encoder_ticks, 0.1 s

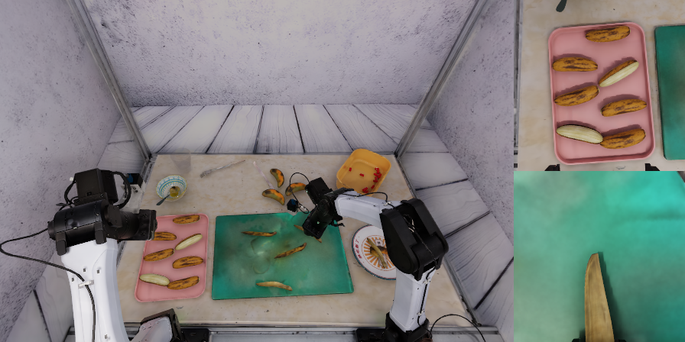R joints 26 112 71 -37 -7 -30, 344 -114 28, 14 21 -97, 83 -56 -1, 16. L joints 18 62 84 -84 9 17, 206 348 305, 50 0 -87, 1 -100 0, 45. Camera -133 63 888, 66 1 -75, 0 -100 -1
2346,3321,2857,1625,1965,1709,16,2255,2751,3008,1087,2149,2236,45

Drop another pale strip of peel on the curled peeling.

2328,3258,2881,1536,1970,1718,13,2255,2751,3008,1087,2149,2236,45
